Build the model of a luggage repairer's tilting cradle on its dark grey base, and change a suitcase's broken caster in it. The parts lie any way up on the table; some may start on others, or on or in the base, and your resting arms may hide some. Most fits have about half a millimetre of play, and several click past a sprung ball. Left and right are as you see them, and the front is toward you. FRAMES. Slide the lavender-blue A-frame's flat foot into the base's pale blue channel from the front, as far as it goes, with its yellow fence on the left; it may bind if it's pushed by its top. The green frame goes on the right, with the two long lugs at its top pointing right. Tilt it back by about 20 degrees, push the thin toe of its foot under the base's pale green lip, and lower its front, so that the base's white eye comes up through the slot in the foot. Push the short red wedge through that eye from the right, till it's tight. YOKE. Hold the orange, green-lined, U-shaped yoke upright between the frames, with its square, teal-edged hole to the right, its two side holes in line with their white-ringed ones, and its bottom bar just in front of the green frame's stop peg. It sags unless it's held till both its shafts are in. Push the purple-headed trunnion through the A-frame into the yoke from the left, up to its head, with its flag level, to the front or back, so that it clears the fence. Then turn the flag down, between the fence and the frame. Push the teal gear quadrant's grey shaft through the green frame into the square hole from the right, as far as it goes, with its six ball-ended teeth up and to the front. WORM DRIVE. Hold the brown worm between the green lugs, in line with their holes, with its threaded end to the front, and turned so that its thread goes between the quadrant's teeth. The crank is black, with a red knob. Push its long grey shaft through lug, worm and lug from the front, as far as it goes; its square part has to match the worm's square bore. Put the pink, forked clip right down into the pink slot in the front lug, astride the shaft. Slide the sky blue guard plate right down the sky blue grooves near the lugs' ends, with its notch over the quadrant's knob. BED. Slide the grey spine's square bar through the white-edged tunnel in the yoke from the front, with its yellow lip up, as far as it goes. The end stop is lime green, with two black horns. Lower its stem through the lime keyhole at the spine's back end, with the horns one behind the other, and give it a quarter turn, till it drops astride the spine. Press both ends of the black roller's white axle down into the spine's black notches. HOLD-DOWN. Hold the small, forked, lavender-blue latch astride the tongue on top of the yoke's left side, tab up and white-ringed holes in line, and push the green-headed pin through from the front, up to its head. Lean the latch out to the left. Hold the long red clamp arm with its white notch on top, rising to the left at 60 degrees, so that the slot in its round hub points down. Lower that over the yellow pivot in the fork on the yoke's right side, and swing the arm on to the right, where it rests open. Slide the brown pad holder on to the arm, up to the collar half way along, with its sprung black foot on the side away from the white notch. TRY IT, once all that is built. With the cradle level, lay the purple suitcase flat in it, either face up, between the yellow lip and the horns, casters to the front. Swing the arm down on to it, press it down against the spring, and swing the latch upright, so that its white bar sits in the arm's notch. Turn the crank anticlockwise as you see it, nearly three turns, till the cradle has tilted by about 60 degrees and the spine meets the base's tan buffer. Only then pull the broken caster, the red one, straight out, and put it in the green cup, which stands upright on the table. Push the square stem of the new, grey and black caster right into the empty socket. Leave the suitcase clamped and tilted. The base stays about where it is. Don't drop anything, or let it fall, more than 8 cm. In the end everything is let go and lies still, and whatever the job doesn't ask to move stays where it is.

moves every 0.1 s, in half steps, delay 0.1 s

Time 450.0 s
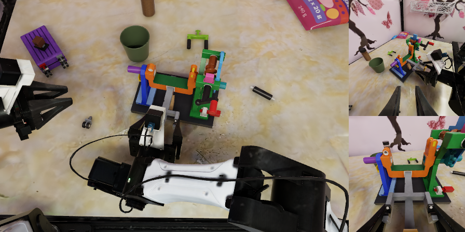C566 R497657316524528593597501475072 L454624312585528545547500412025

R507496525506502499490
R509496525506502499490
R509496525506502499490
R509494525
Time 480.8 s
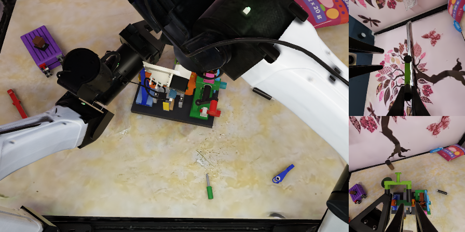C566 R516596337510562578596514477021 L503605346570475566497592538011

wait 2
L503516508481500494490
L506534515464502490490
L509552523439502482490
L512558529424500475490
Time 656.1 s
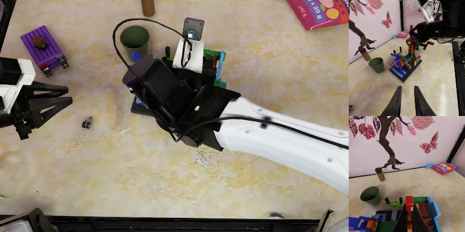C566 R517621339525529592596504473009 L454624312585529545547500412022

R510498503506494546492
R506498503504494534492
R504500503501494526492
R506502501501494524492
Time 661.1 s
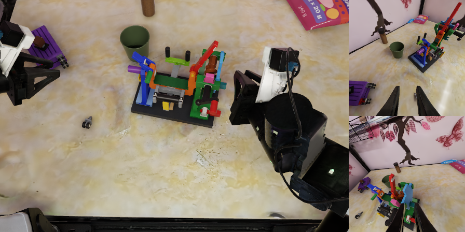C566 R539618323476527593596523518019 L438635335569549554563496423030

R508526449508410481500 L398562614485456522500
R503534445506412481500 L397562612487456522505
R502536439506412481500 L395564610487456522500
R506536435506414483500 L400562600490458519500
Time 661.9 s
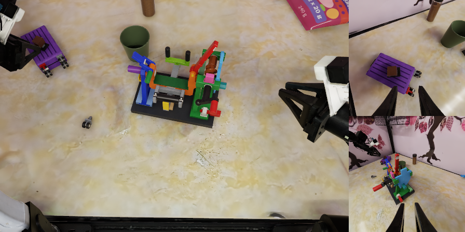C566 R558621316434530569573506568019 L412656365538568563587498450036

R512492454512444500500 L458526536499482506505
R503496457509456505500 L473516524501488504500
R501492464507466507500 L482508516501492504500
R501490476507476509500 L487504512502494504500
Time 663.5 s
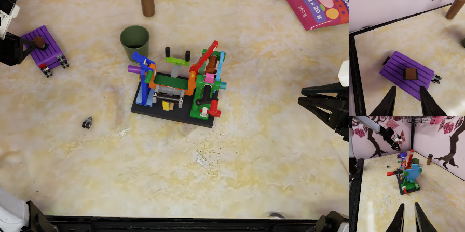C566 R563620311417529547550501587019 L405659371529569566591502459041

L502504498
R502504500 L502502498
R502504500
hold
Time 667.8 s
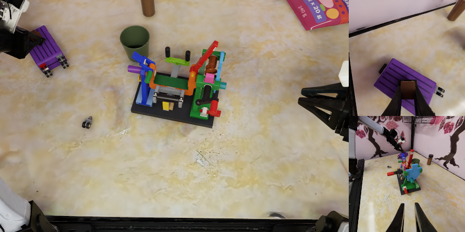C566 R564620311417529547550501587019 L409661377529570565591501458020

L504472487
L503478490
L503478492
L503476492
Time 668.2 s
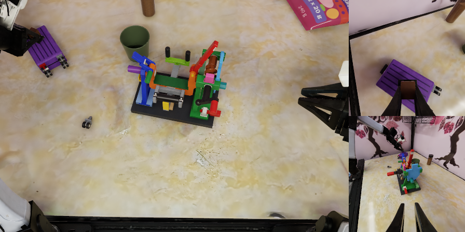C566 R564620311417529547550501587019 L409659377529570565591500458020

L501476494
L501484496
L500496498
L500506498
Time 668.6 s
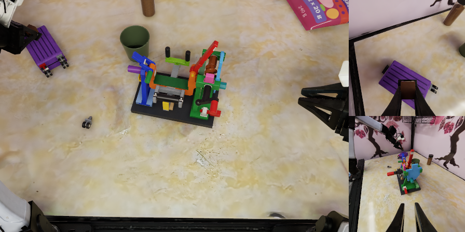C566 R564620311417529547550501587019 L409655376529569566591502459020

L500508498
L500508498
L500506500
L500506500
L500506500
L500506500
L500506500
L500506500
L500506500
L500506500
L500506500
L500506500
L500506500
L500506500
L500506500
R494502503509496495500 L514502486500508500490
R489504507519492490500 L531498474500516502490
R479508511532484484500 L556490450502530502490
R469512512542480479500 L580470433504540503490
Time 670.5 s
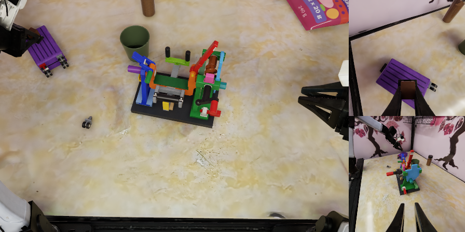C566 R563620312417529547548497587019 L410658374530571564590501456020

R461518509550474477506 L600446417510548503490
R455522510555472475506 L613432407512554502490
R453520508561472476506 L618434400512558502490
R450518506563472476500 L618444396510558501490
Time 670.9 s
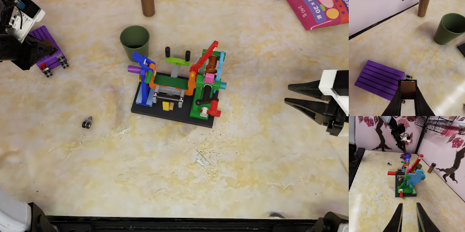C566 R556621313413527541535475590025 L424654362541571557578504438020

R450512504566472477505 L615452392508558501490
R448506505568472479500 L613454391506556499490
R447506499568472483505 L613452391506556499490
R447504495569474485500 L613452389504556499490
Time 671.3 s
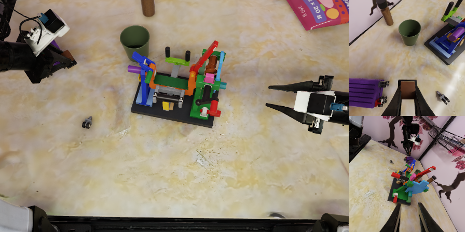C566 R548623312409525534517447583031 L440648348553571546558509419020

R446500491569474487505 L610454387504554499490
R444496489569474489500 L608456385502554500490
R444494485572474493505 L606458386502552500490
R445492481572476495500 L604458386502552500490
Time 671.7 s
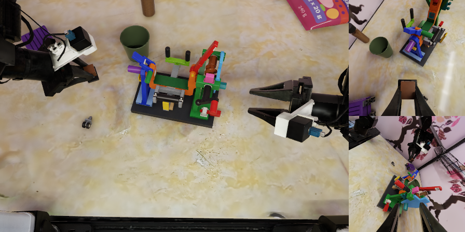C566 R538624309406520526502425566037 L458641333561572533534514407020

R446490475572476497505 L604458386500550500490
R446484471573478501500 L601460388500550500490
R447482464573478503505 L597458391500548502490
R450480460573478505500 L594452397502546502490
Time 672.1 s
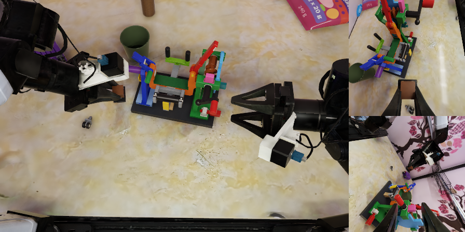C566 R530623303402515517493409540043 L475637317567573515506515401020

R454476456572478509505 L592446401506546503490
R455476451572478511500 L588446402508546503490
R461480449564480514505 L579450409506542503490
R465480450560484514500 L572456418504538503490
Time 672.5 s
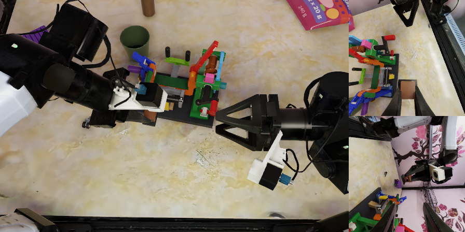C566 R522622295400508505493401510049 L493630302568573498477518404020

R474482455552488513500 L560464434502530504490
R479482460546490512500 L551474443501526504490
R486488470534494512500 L535482457501518504490
R489494475525496509500 L528482468501514504490
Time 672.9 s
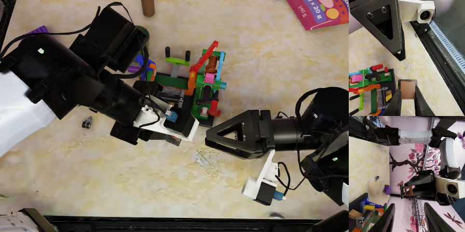C566 R518620287400502496498401489051 L504625291566574487459521411020

R494500485517498506500 L514486482500506502490
R497498490513502504500 L505490491
R499500494508502503500 L497494494
R499502496506502503500 L495494495
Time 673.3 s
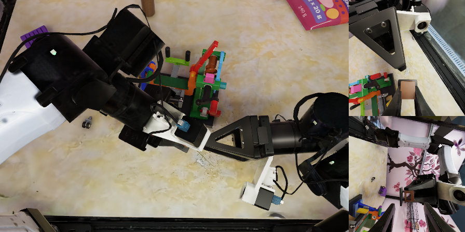C566 R517619285400500494501402483051 L507624288565575485455522414020

R499502496506502503500 L496494497
R499502496506502503500 L498494496
R499502496 L498492496
L500492498
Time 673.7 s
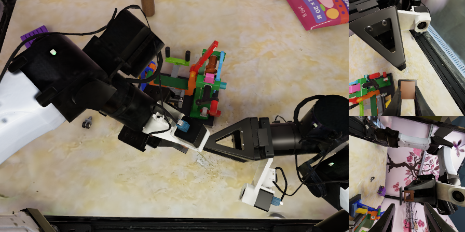C566 R517620285400500494501402481051 L507624288564575484455520413020

L500494498
L500496500
hold
hold
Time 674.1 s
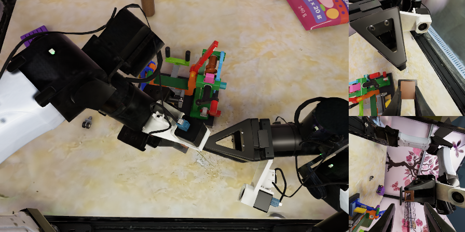C566 R517619285400499495502402479051 L507624288564575484455520413020

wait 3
R492502503
R485502506500502502500
R481504507
R479504509498502500500
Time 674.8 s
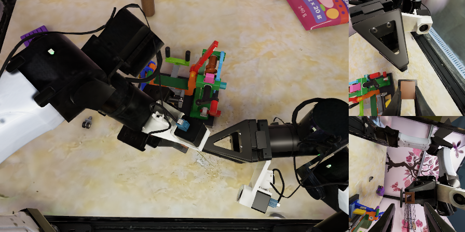C566 R515620284400499494502402479051 L506623288564575485455520413020

R481500509
R479498509
R479494509
R479490509
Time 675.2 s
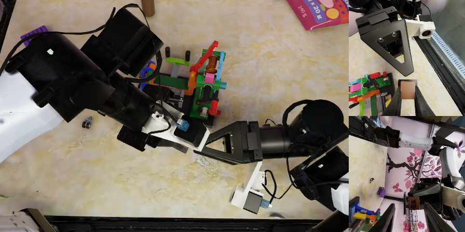C566 R512622284400500494502402480051 L506623288564575485455520413020

R483486510
R483484510
R483482508
R483480508
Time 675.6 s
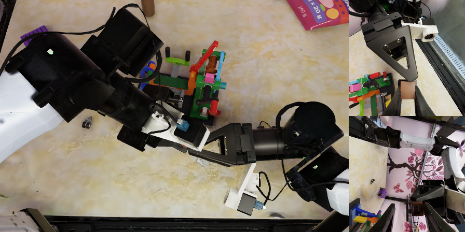C566 R510623284400500494501402481051 L506623288564575485455520413020

R489480509
R492480513
R494480513
R495482511
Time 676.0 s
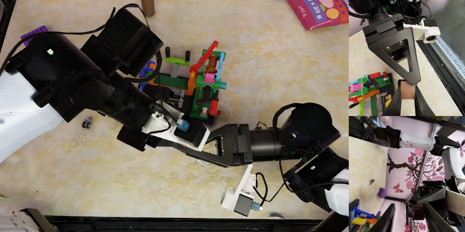C566 R509623283400500495501402481051 L506623288564575485455520413020

R495480509
R497484506
R497492504
R498498502
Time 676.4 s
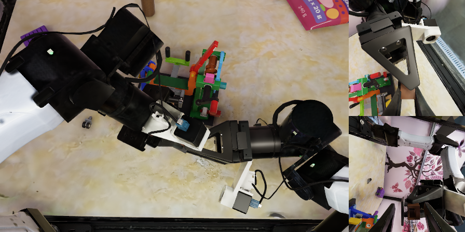C566 R509621284400499495502402480051 L507623288565575485455521413020

hold
hold
R500498500500498500460
R500498500500498500460
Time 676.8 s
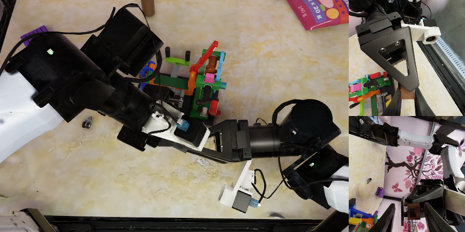C566 R508621285400499495502402480042 L507623288565575485455521413020

R500500500500498500467
R502506500498500498478
R502506500498500498478
R502506500498498498478
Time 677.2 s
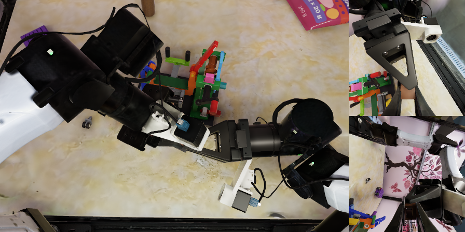C566 R508620285400498495503402479022 L506623288564575485456521413020

R502506500
R500506498
R500506498
R500506500
R500506498
R500506498
R502504498
R502504498
R500504498
R502504498
R502504500
R500504498
R500504498
R500504498
R500504498
R500504498
R500504500
R500504500
R500504500
R500504500
R500504500
R500504500
R500504500
R500504500
R500504500 L502498498498502500514
R500504500 L502498498498502500512
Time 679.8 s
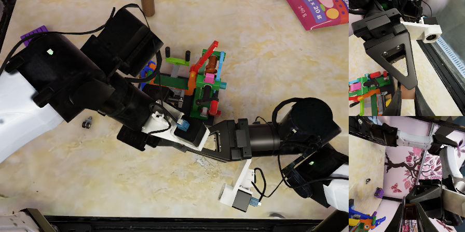C566 R508620285400498494503402480022 L506623288564575485456521413020

L502498498500502500510
R502490502504504503490 L495506509504498503500
R502482502509504507490 L493510511505496507500
R502482502509504507490 L493510511505496507500
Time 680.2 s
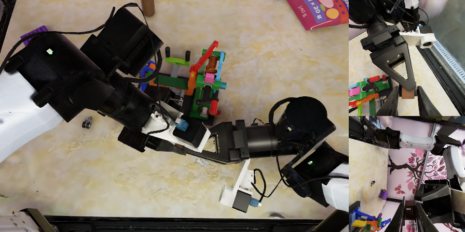C566 R508623284400502493500401484022 L507622286566572481454520413032

R500480502509504507490 L475498511503498510500
R500482502509502507490 L459484509501498510500
R501486504505502505490 L453468514503498508500
R501494504 L454462520503494506500
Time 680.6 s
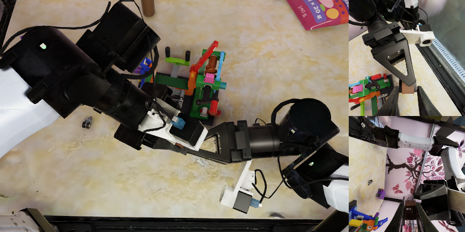C566 R508621284400499493502402481022 L505619287566573482454521414032

L467476512501496504500
L478496503497498506500
R498504502 L486510498495500507500
R500504502 L490510499495500507500
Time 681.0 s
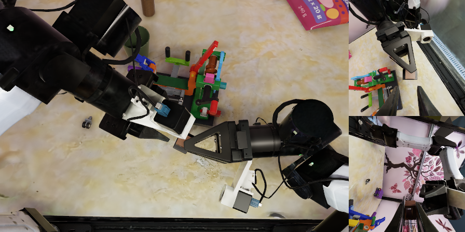C566 R508620284400498494503402479022 L501614289566574485455523414032

R500504500 L492508501
R500504500 L492506503
R500504500 L494504503
L496502502
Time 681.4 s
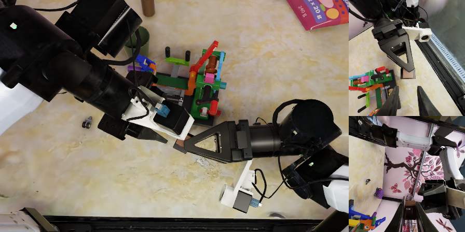C566 R508620284400498494503402480022 L501615289565575484455520413032

hold
hold
hold
hold
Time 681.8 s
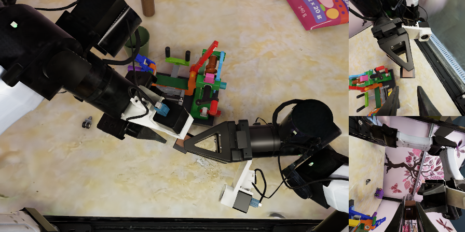C566 R508620284400498494503402480022 L500615289564575483455519413032

L492500515497492492500
L483498526494484485500
L463502545487472475500
L448500551484464466500
R498492502495500495490 L427496560482452456500
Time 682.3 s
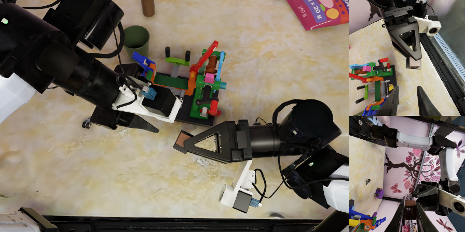C566 R508620284400498494503402480022 L495618296569572488466518408032

R497484506491500493490 L413494562481446450500
R495448509489502493490 L400498555485444445500
R495410511491504495490 L395498548489442443500
R495386527471514496490 L399502531493446444500
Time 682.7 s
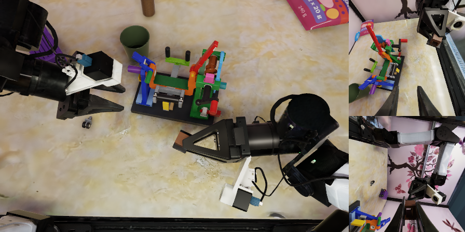C566 R508618285400502494499401486022 L477621308582557509503511401032

R497384541446522491490 L408498520497452448500
R494418561422530488490 L425496510502460453500
R491448574407536486490 L436498502505466459500
R490480580399540485490 L457498493504476469500
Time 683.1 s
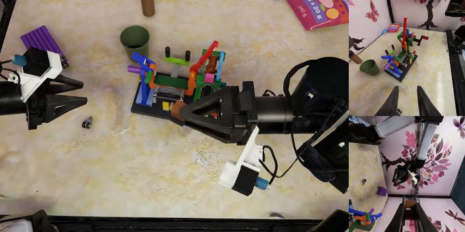C566 R506599291400503503497400506022 L460624313585540535536504407032

R490494582396544487490 L469498492505482475500
R496492579398548491490 L489494491504492483500
R502490576400550493490 L499494492502496488500
R505490572403552496490 L507492491503502490500
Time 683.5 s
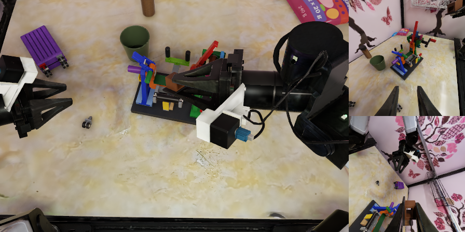C566 R504597305403516519497416554022 L453625313583532545547501412032

R509492569405554498490 L509494491503502492500
R514496565405558500490 L509496491501502492500
R518498564407562502490 L509496491501502492500
R524498559410566504490 L507496493501502494500
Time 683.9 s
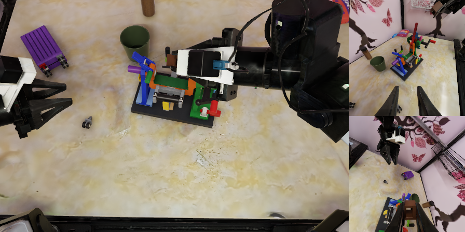C566 R503597316411531533513448585022 L453625313584531545547501412032

R527500557414568503490 L505496495
R533502552416570505490 L504498498
R536504548420574506490
R542506543422578506490
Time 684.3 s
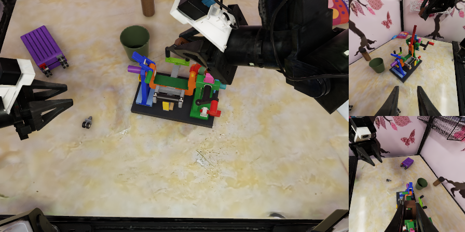C566 R506598326424548544542486590022 L454624312585528545547501412032

R545506539426580507490
R551504534430584507490
R554506529434586506490
R560506527439590508490
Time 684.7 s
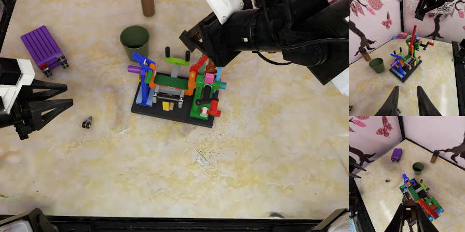C566 R512600333441564549573517566022 L454624312585528545547501412032

R565508522442594507490
R571508517448598505490
R574506513452600504490
R570500513462598505490
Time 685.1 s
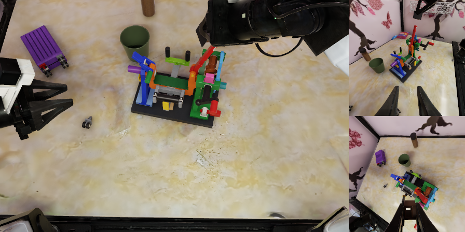C566 R521602337461577551592532521022 L454624312585528545547501412032

R568496513471594506490
R542508513485564506490
R516520512497536504490
R503528506500516502490
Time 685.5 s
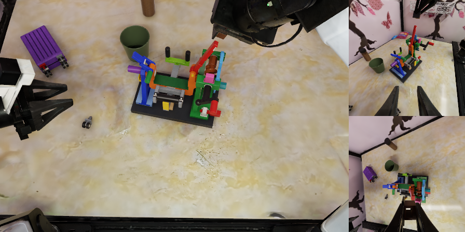C566 R528604339480584550592534479022 L454624312585528545547501412032

R495518505504506501490
R493494505511502505490
R492486501511500505490
R494484499508498503490
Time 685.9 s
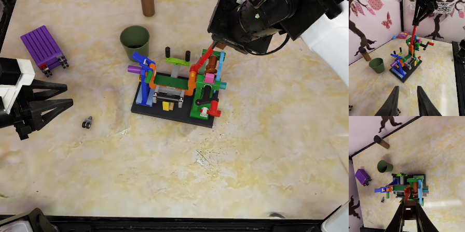C566 R529611339484586548591532473022 L454624312585528545547501412032

R494484499508498503490
R494484499508498503490
R494484499508498501490
R494484497506498501490
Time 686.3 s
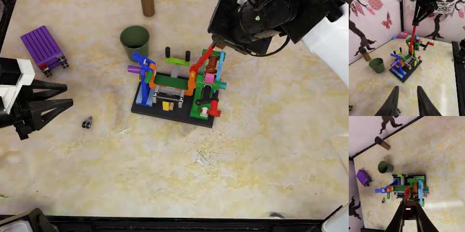C566 R529611339483586549591533473022 L454624312585528545547501412032

R494484497506498501490
R496484499506498501490
R498484498
R500486500
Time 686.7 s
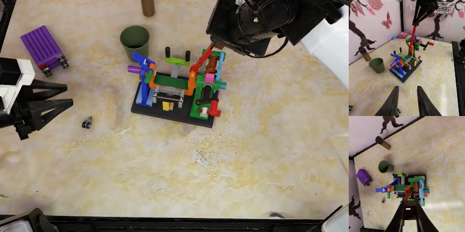C566 R528611339483586549591533474022 L454624312585528545547501412032

R500488502
R501490504
R499496504
R498498502
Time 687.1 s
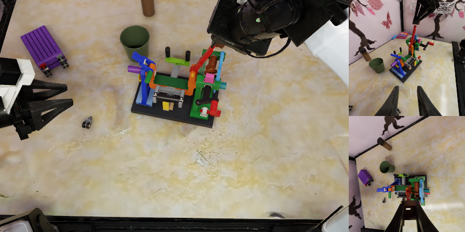C566 R528610339483585550591534474022 L454624312585528545547501412032

hold
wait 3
R500502502
R500504502
R502506502
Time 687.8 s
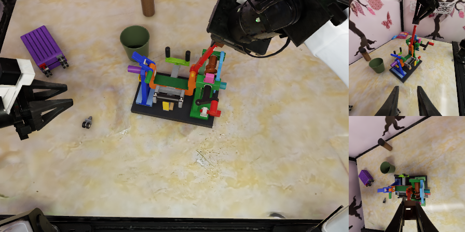C566 R528609339483584551591534475022 L454624312585528545547501412032

R504510503
R506510501
R506510501
R506506499
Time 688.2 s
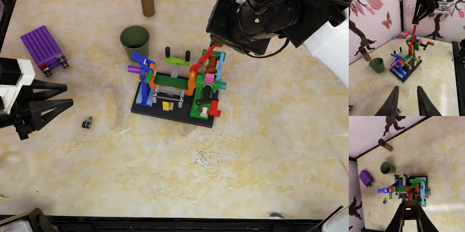C566 R528610339482584551590534475022 L454624312585528545547501412032

R506506499
R506506499
R506508499
R504506499
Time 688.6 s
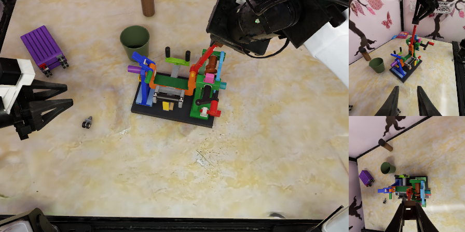C566 R528610339482584552590534475022 L454624312585528545547501412032

R502504500
hold
hold
hold
